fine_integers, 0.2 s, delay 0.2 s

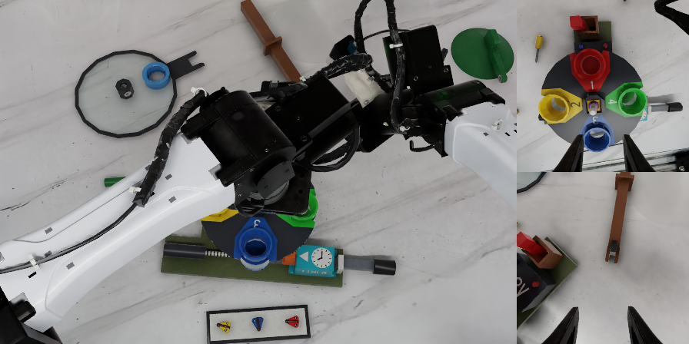R 412 -134 107, 42 38 -83, 62 -79 -5, 45. L 258 -5 193, 24 -7 -97, -14 -99 4, 34. Camera -10 16 853, 41 -1 -91, -1 -100 1
41194,-13447,10710,-26487,-8934,-7914,4495,25831,-535,19331,30518,-2069,3868,3444

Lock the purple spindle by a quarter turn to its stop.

47991,-10016,9781,-27536,-7605,-8384,4447,25691,524,19100,31022,-1405,4023,3394
